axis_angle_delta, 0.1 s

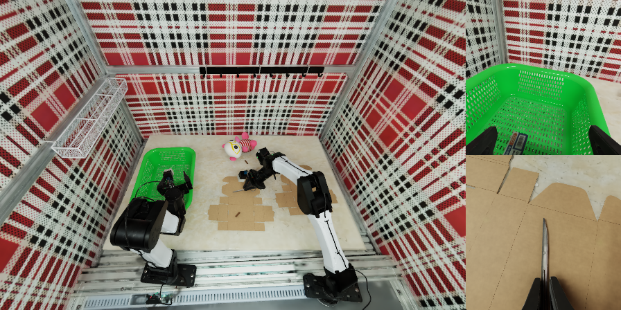R 399 22 16, -22 62 -75, 94 33 -1, 7. L 359 358 132, 93 35 -8, 36 -93 9, 87. Camera -119 70 855, 66 3 -75, 7 -100 2

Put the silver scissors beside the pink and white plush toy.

right position: 0.1 -0.3 0.2; rotation: -0.97 -0.12 -0.21 1.5; gripper: 0.0
left position: 0.0 0.0 0.0
